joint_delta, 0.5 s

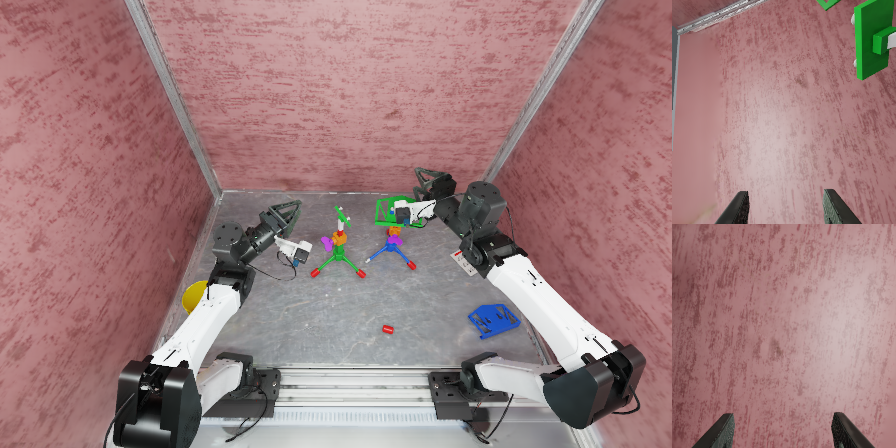R joints 19 72 67 1 -6 -98, 396 -146 407, 90 42 -8, 1 16 99, 61. L joints -7 63 38 33 36 102, 341 163 354, 72 -68 12, 29 14 -94, 46. Camera -120 75 863, 63 -2 -78, 0 -100 3

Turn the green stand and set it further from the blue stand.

R499503495480490490501 L312455442502162302501
